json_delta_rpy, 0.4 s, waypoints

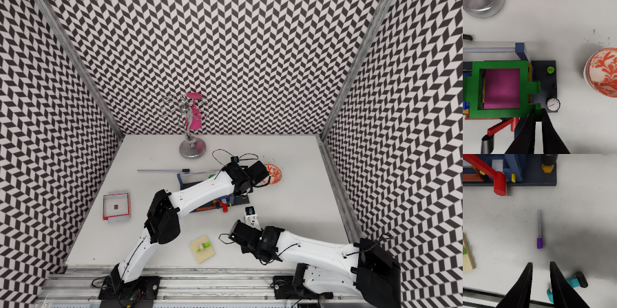R 156 -129 59, 45 8 -89, 17 -99 -1, 28. L 349 -79 109, 50 8 -86, 17 -99 1, 8. Camera -107 -60 880, 63 0 -77, 0 -100 -1

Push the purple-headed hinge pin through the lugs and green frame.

{"right": {"position": {"x": 0.2, "y": 0.1, "z": 0.1}, "grip": 0.32}, "left": {"position": {"x": -0.8, "y": 1.4, "z": -11.6}, "rotation": {"roll": 0.8, "pitch": 0.5, "yaw": -0.2}, "grip": 0.00}}
